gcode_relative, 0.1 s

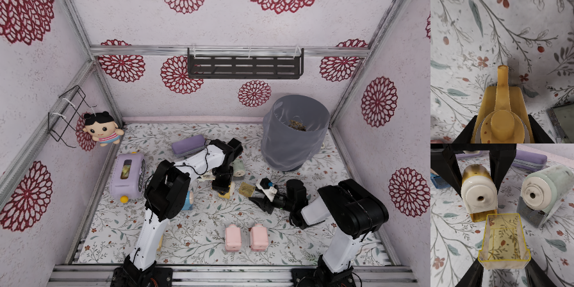R 304 -101 38, 47 79 -39, 87 -50 3, 47. L 328 25 50, -3 -8 -100, 97 -25 -1, 47. Camera -131 59 879, 65 0 -76, 0 -100 0

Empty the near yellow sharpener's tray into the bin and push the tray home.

T1 G91 G1 X-0.5 Y1.4 Z-2.4 A-0.1 B0.3 C0.1 S42.9
T2 G91 G1 X0.0 Y0.0 Z0.0 A0.0 B0.0 C0.0 S37.0
